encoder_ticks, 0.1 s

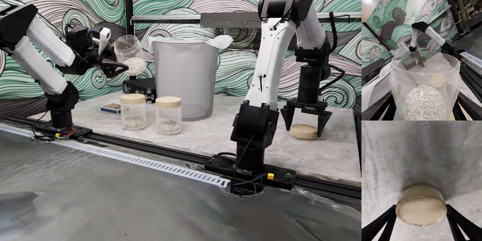R joints -13 110 71 -53 1 0, 325 -383 23, -1 -1 -100, -23 -97 1, 88. L joints 2 50 9 58 86 17, 159 141 229, 9 -100 2, -83 -9 -56, 85. Camera -626 -463 324, 84 45 -30, 47 -88 0
1898,3298,2858,1448,2055,2051,88,2072,2613,2146,2704,3029,2243,85

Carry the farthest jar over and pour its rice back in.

1897,3300,2856,1440,2058,2055,47,2228,2686,2150,2532,3035,2342,44
